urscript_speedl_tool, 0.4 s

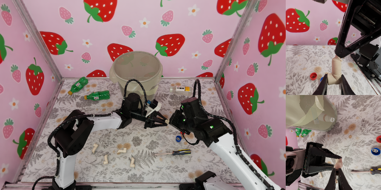R 126 647 397, -35 72 59, 78 57 -24, 7. L 96 693 413, 95 12 -28, -26 -15 -96, 23. Camera 875, -1 76 64, 100 1 0

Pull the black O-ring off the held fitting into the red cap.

speedl(in_tool([0.003, -0.004, 0.094, 0.01, 0.00, -0.01]), a=5) # right
rq_move(246) # right
speedl(in_tool([-0.018, -0.021, -0.007, 0.07, -0.03, -0.07]), a=5) # left
rq_move(221) # left
